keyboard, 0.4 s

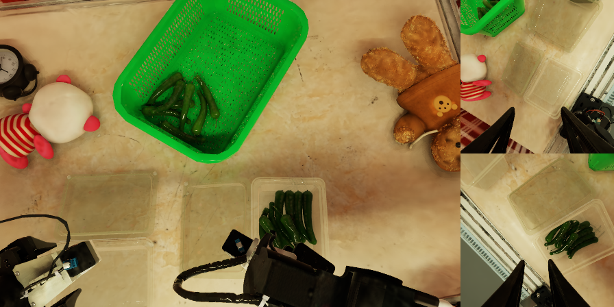R 67 619 -21, -27 95 12, 54 4 84, 39. L -244 563 -12, 21 92 32, 50 18 -85, 72. Camera 749, 0 96 28, 100 0 0

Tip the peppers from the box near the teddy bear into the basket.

R> d16 f12 s12 i9 q9 l11 x1
